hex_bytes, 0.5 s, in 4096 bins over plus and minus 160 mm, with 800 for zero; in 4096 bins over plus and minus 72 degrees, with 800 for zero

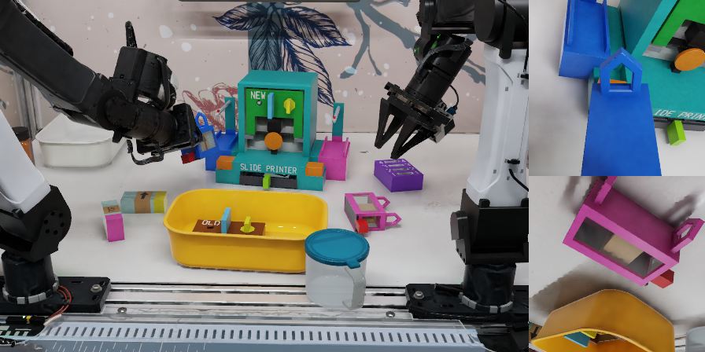R 205 328 948, -50 86 -9, 54 23 -81, 36. L -132 339 1019, 39 46 80, 91 -32 -26, 34. Camera 467, 0 37 93, 100 0 0

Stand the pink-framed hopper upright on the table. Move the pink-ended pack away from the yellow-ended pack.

9CE90371F856872A329E477F8E987088C843948C9D
